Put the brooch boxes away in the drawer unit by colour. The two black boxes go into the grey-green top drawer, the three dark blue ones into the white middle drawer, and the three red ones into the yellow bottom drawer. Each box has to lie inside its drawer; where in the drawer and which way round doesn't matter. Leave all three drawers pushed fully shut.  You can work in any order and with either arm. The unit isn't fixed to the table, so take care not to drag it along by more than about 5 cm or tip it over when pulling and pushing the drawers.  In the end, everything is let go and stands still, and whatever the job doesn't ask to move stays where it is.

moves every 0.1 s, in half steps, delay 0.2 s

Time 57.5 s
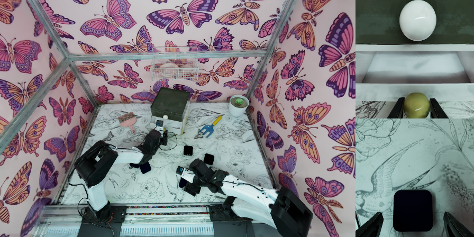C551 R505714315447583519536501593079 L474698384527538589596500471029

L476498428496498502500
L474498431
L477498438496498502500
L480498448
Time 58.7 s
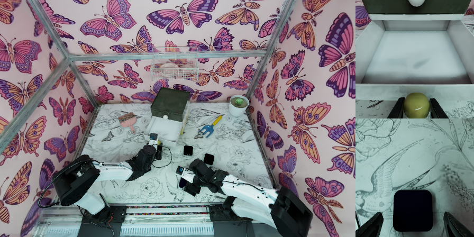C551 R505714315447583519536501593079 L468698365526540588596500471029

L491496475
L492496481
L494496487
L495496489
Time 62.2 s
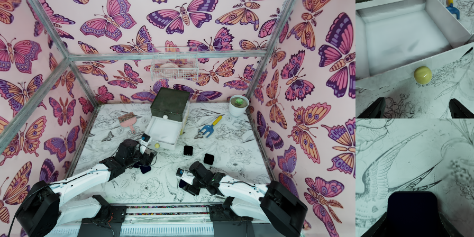C551 R505721314446582519535502594059 L458694353549560563578502438078

R517488488493500491500 L481526454472556519500
R519474488493502491500 L477534454470556522500
R517460490493504491500 L476538450469556524500
R510438499497508494500 L474536451470556524500
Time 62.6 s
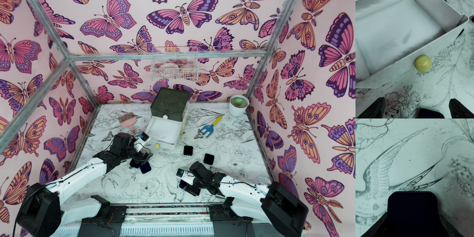C551 R506720313447583518535502594059 L454694352555568549563504423078

R507424505500512496500 L472534451472556521500
R505420507500520498500 L470532451474554523500
R507424507500526498500 L470532451474554523500
R507428507500532498500 L470530453476554523500
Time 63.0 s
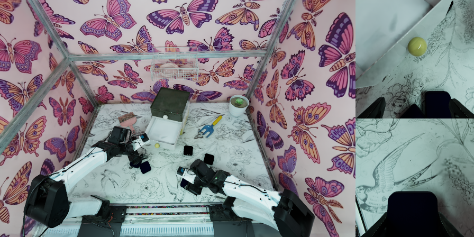C551 R507712313449584519537502593059 L449696350554579531543506410078

R507428511502536498500 L469528455476552523500
R503434512502536500500 L469530455479552525500
R504442514504536502500 L465532458481550524500
R506454513502536502500 L463536460483548528500
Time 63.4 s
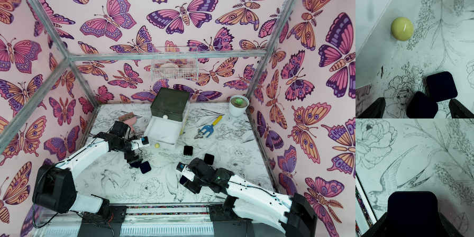C551 R506703313451584524547502588059 L445699349548586515519507402078

R505456511504534504500 L459538462483548528500
R504456514504532504500 L464540466487546528500
R501458512505528506500 L466542468489546527500
R502460514505526506500 L472546469489538523500
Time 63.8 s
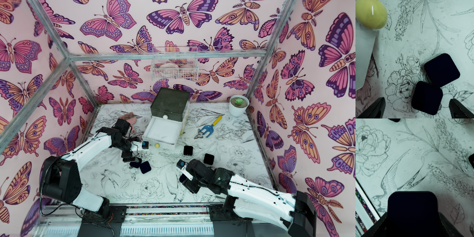C551 R506699313455584530558502581059 L441702348538592506494508401078

R501464512504522504500 L478546470488530519500
R499466512504518504500 L483542472487522514500
R497470510504516504500 L489540471485514510500
R497472510504512504500 L492540467483508506500
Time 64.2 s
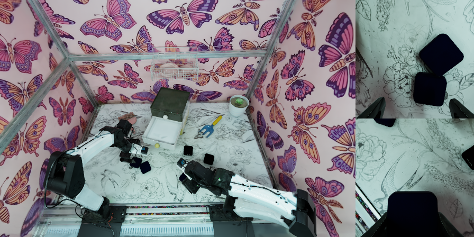C551 R506696314457584534565502576059 L437707349528596502476509403078

R497474508506510503500 L493544460478504504500
R497472510506510503500 L493544457478502503500
R495470511506510503500 L495542456478502503500
R497470510504510504500 L495540456478500503500
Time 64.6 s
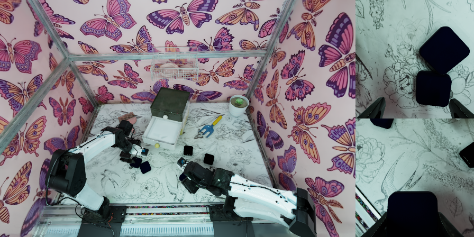C551 R506696313459584535567502574059 L436709349526597503471510405078

R497472510504508504500 L495534458478500503500
R497478508504506504500 L495530460478500503500
R501486506 L495526460478500501500
R500486504 L495524460478500501500
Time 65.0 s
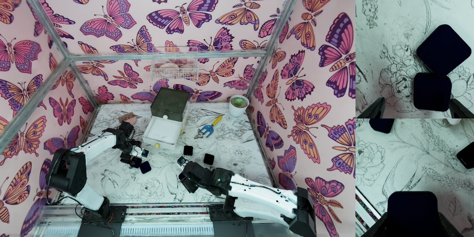C551 R505694314459583537569502572059 L436712349525597502470510405078

R498488504 L495524458478498501500
R498490502 L495524458478498501500
R500494502 L495520460480498500500
L499512470484498500500
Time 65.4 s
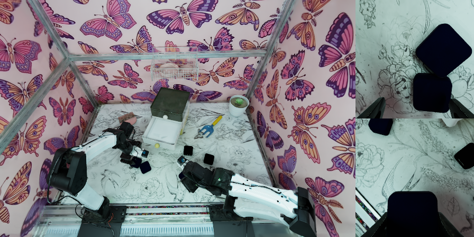C551 R505693315459583538570502571059 L436713348525597500470508405078

L502502482490498499500
L503500490
L504498496
hold
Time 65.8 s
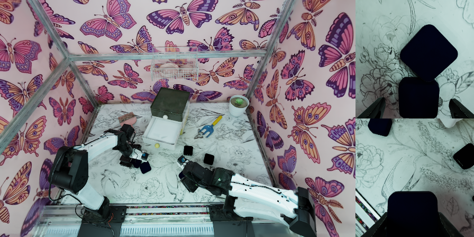C551 R505693315459583539571501571059 L435715344524597493470501405078

hold
hold
hold
hold
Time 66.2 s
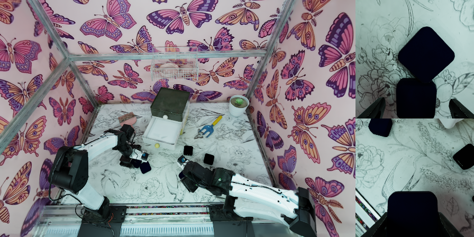C551 R505692315459582539571502571059 L435715343524597492471500404078

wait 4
L497516510506502499495
L496532519508504499495
L495544511504504500495
L494548499498504500495
L496532496500504500495
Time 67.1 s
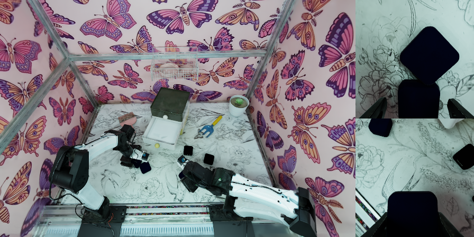C551 R505692315459582539571502571059 L436717344525597493470501405074

L496516500502502500495
L496506504504502500495
L496506504504502500495
L496506502502502500495
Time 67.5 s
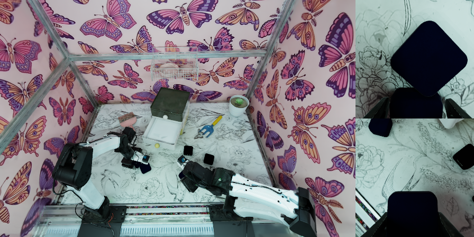C551 R505692315459582539571502571059 L436721343524597491469499405067

L496504502502502500495
L496504500500502500495
L496504500500500500495
R490492517502510502500 L496502500500500500495
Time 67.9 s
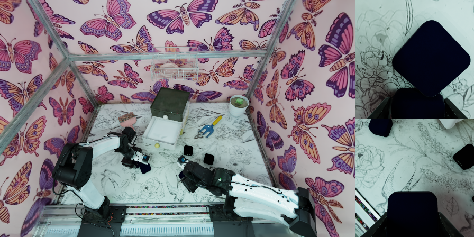C551 R505692315459582539571502571059 L436721344524597492469500405060

R480484535505520506500 L496504500500500500495
R464474556507532505500 L492480487494498503495
R456470570509540507500 L489456473487498506507
R454468576509542507500 L486428480487490506500
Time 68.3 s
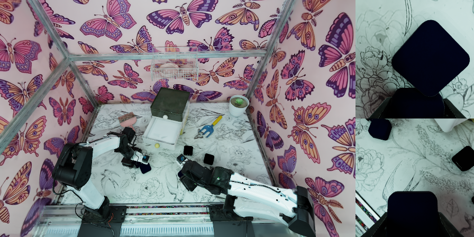C551 R504691316460582541573502568059 L436721344525597492468500405059

R458468575509542507500 L485402494491484505500
R467474566509538505500 L487394510498480502500
R467476564508538503500 L485398524502472502500
R469480566508538503500 L479408531500464502500
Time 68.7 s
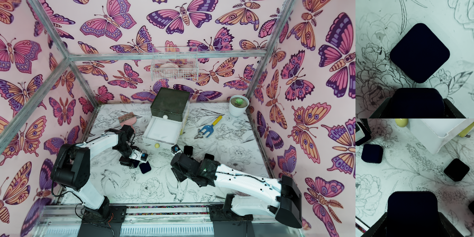C551 R496686326466580549583502555059 L434714343524596488472495404059

R473484563508536501500 L482422534500464502500
R474486567508538499500 L481426542500460502500
R470486574508540499500 L479434545500458502500
R479490563508534497500 L482448536498464502500
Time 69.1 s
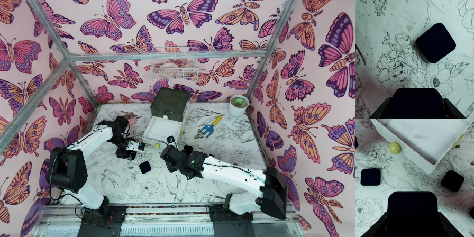C551 R489682335472578556591502542059 L432703349526596494486498401059

R481494565507536495500 L480458537498462502500
R483496566505536493500 L480460539496460502500
R483496564505534493500 L480462539498464502500
R484502568505534493500 L479460543500462504500
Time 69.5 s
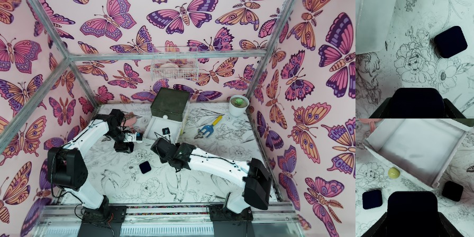C551 R482678345480576562596503528059 L429696356527596500504499400059

R488504568505534491500 L477462541500460504500
R487506566505532491500 L478466539498464504500
R486510570505532489500 L477466543500462502500
R488514574505532489500 L477466545500460502500
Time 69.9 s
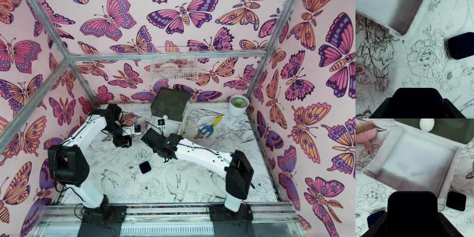C551 R476675356488574566599504514059 L426692363526596504521499402059

R490516570505528489500 L479468541500462502500
R494526571503528490500 L479468543500462504500
R494532571503528488500 L477468543500460504500
R492534569503526490500 L477470541500462504500
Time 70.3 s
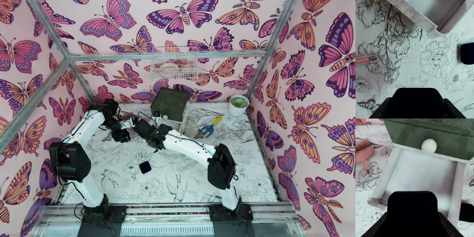C551 R470673367496572569600505501059 L423688370525596509537499407059

R494550569505524489500 L475470543500462504500
R500562566503522490500 L475470543500460502500
R500558556503520490500 L480474537500466502500
R504570552503516492500 L478474537500464502500
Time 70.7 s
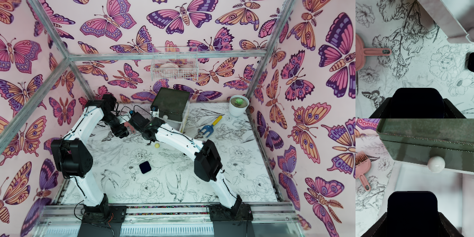C551 R465676379502570571599506491059 L420686377523597512552499415059

R507576543503512492500 L478474535500464504500
R508570535503510492500 L482474532502470504500
R508576531503508492500 L483476528502474504500
R511582523501506490500 L485478526502478504500
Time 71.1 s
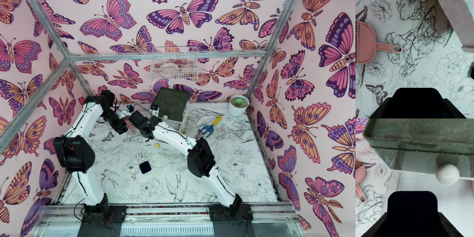C551 R464681386506569572599507485059 L417684383521597515564498423059

R512582519501506490500 L487480526502480504500
R512574517501504490500 L486482522504482504500
R512566515499504490500 L489484513504488504500
R513562511499504488500 L493482509504490504500
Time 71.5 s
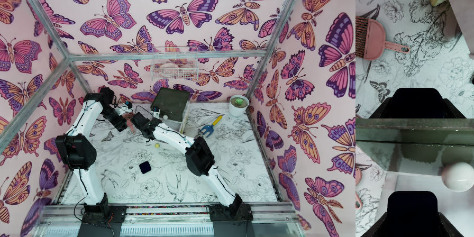C551 R464688389506569572598508484059 L416683386519597517571498430059

R515560508496504486500 L495482509504494504500
R517564504496502484500 L495482509504494504500
R519568504496502484500 L495482509504494504500
R521566504496502484500 L495484509504494504500
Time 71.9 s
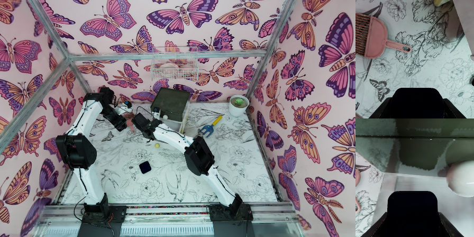C551 R464690391506569573598509483059 L415682386519597517573498431059

R519556504496504484500 L497488508
R517548504496504486500 L498494504
R514544502496504486500
R514540502497504488500
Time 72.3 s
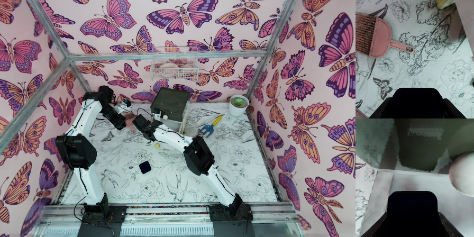C551 R465693391507569572598507483059 L415681387517597519574500433059

R514536502499504488500
R514534502499502488500
R514532502499502490500
R512524501499502492500
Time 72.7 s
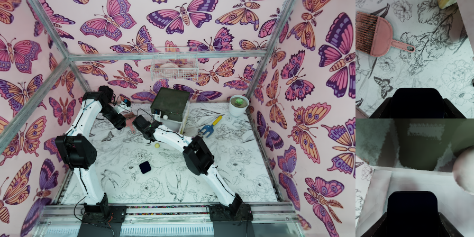C551 R465695391509569572598506483059 L414681387517597519575500434059

R510516499
R504508500
R500504498
hold
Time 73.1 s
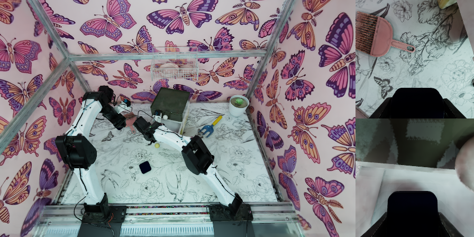C551 R467698391512569571598502482059 L414681387517597519575500434059

hold
R500502498498500500520
R500502498498500500520
R503500494498500498512
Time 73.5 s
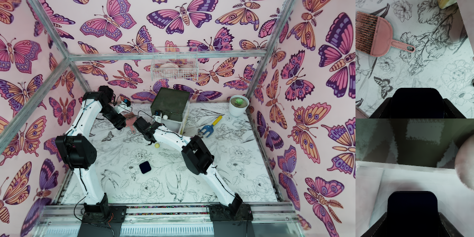C551 R467698391512569571598502482063 L414681387517597519575500434059

R505498489496500496500
R507478477493500493500
R512458464491500489500
R501418456491498495500
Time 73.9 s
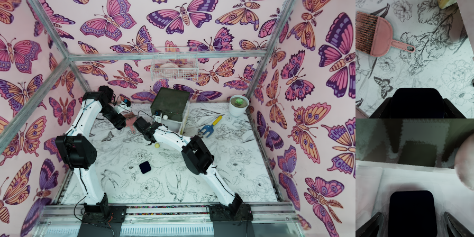C551 R467699391513570571598500482078 L414681387517597519575500434059

R488390447492494501500
R472398433489486505500
R467422419483478508500
R471452423479476508500
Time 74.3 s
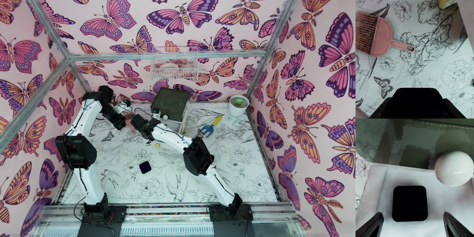C551 R465686386513571570599498484078 L414681387517597519575500434059

R470462413475470511500
R465456409474466515500
R473452421480470514500
R468464415477466513500
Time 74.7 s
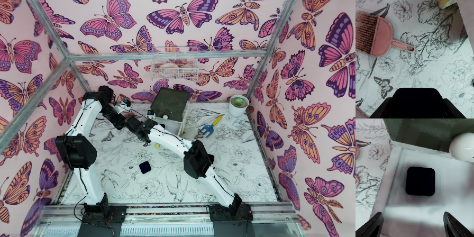C551 R461687377507577563600496494078 L414681387517597519575500434059

R467480409475464509500
R473486423477470509500
R469490419477468509500
R468496415475466507500
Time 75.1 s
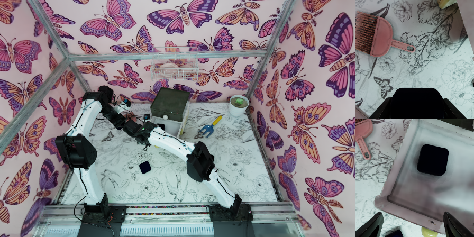C551 R457687366497583555600498509078 L414681387517597519575500434059

R473488427479470508500
R469506419475468507500
R468520417474466505500
R469514425476470505500
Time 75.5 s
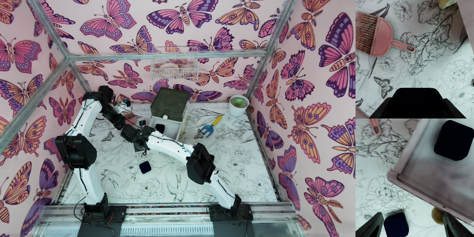C551 R454691357492588546598497522078 L414681387517597519575500434059

R467518427479470506500
R466524431481470506500
R470538433478470503500
R469536443482476504500
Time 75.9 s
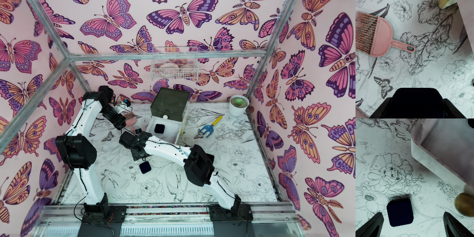C551 R451698348489593536594498535078 L414681387517597519575500434059

R471534457487480506500
R478542464486484504500
R482542468488488503500
R483530474490490503500
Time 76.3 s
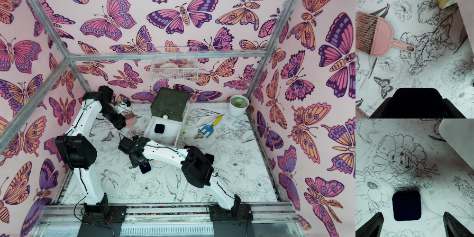C551 R448704342487595529590499544078 L414681387517597519575500434059

R485522476490492503500
R487518477490494503500
R492518479490496503500
R496522478490496501500
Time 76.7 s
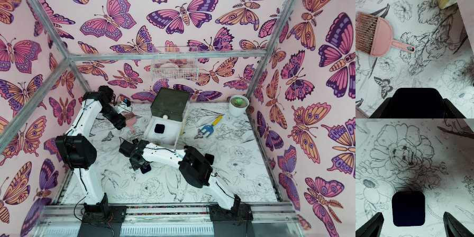C551 R447709341486595527588499547078 L414681387517597519575500434059

R496522478492496501500
R496524478492496501500
R494518479492496501500
R492510481492496501500
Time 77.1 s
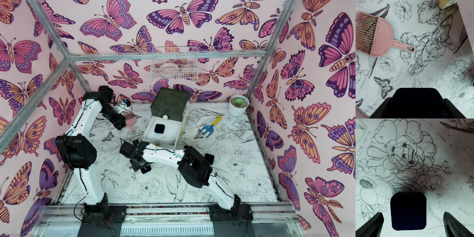C551 R448712341487595527588499547078 L414681387517597519575500434059

R492504481492496503500
R492502481492496503500
R492500481492496503500
R494500481492496503500
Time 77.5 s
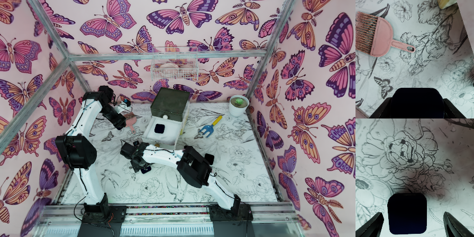C551 R448714340487596526588499547078 L414681387517597519575500434059

R494500483494496503500
R497498488
R499498494
R500496498
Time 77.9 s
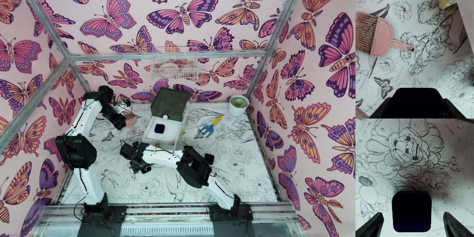C551 R447714339486596524588501548078 L414681387517597519575500434059

R502496500
R500494502
R500494502
R498492502
